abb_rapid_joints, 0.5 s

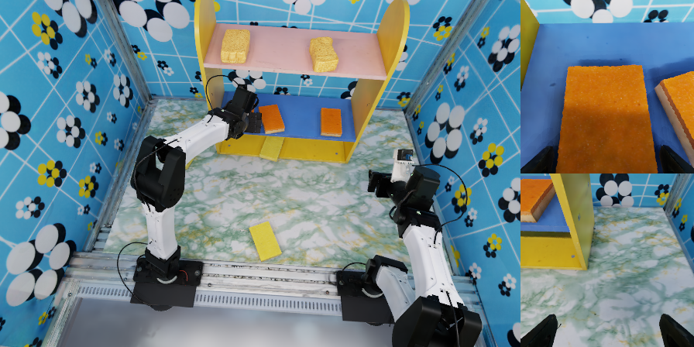R joints -14 47 27 -10 -12 -7, 296 -341 163, 87 0 -49, 0 -100 0, 89. L joints -26 110 88 -24 -18 -17, 491 119 158, 72 -1 -69, -3 -100 -1, 90. Camera -175 25 871, 53 2 -85, 6 -100 1
T_ROB_R: MoveAbsJ [-13.5,47.0,27.0,-10.4,-12.0,-6.9], vmax, fine, tool0;
T_ROB_R: g_MoveTo 89.2;
T_ROB_L: MoveAbsJ [-26.2,110.4,88.2,-24.1,-17.8,-17.0], vmax, fine, tool0;
T_ROB_L: g_MoveTo 89.5;

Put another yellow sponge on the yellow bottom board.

T_ROB_R: g_MoveTo 89.7;
T_ROB_L: MoveAbsJ [-29.5,94.4,69.4,-16.4,-18.1,-16.1], vmax, fine, tool0;
T_ROB_L: g_MoveTo 89.7;
